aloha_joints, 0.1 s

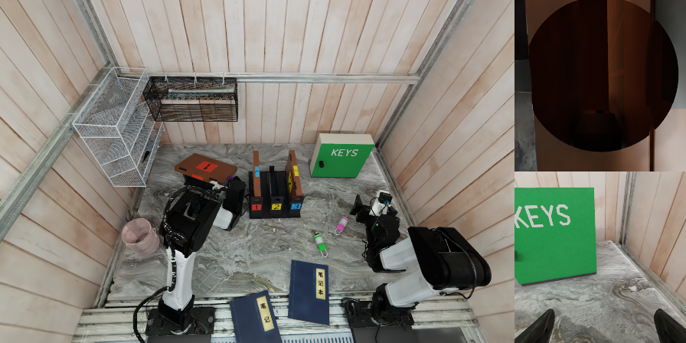R joints -2 91 8 76 14 1, 346 -358 124, 95 -28 -14, -28 -96 0, 93. L joints -25 119 52 46 -24 -90, 488 145 70, 94 0 -35, 34 -16 93, 22. Camera -106 90 878, 62 -3 -78, -4 -100 1
[-0.445, 2.081, 0.903, 0.798, -0.423, -1.573, 0.24, -0.034, 1.586, 0.138, 1.319, 0.243, 0.025, 1.00]

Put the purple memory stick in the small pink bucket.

[-0.445, 2.081, 0.903, 0.798, -0.423, -1.573, 0.18, -0.034, 1.586, 0.138, 1.319, 0.243, 0.025, 1.00]
